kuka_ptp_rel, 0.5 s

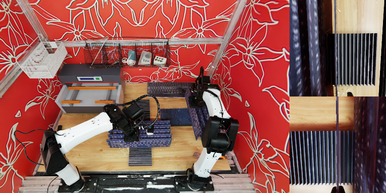R joints -9 104 92 -62 -2 -10, 399 -363 152, 30 0 -96, 0 -100 0, 2. L joints -54 98 87 -65 12 36, 188 -12 162, -2 -32 -95, -100 2 1, 17. Camera -125 -60 873, 64 1 -76, -1 -100 -2

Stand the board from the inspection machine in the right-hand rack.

R: PTP_REL {A1 -0.02, A2 -0.11, A3 -2.14, A4 2.11, A5 -0.01, A6 -0.02}
R: GRIP(0.0)
L: PTP_REL {A1 0.00, A2 -0.13, A3 -3.18, A4 2.56, A5 -0.02, A6 0.04}
L: GRIP(17.3)
